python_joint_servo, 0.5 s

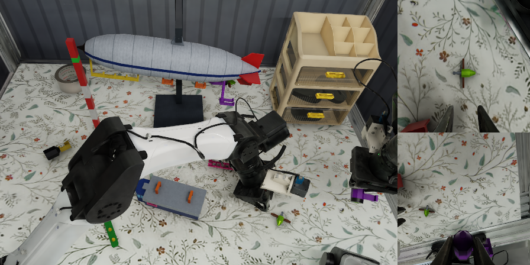R joints -21 60 62 -81 0 -5, 165 -364 177, 17 -5 -98, -26 -97 0, 22. L joints -62 136 116 -51 24 52, 186 -199 56, -23 -45 -86, -88 47 -1, 27. Camera -122 2 696, 63 -6 -78, -4 -100 5
right.servo_j([-0.368, 1.047, 1.081, -1.419, -0.008, -0.087])
right.gripper.move(0.022)
left.servo_j([-1.088, 2.374, 2.024, -0.897, 0.423, 0.908])
left.gripper.move(0.027)

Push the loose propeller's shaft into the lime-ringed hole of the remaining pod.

right.gripper.move(0.010)
left.servo_j([-1.093, 2.388, 2.026, -0.885, 0.420, 0.904])
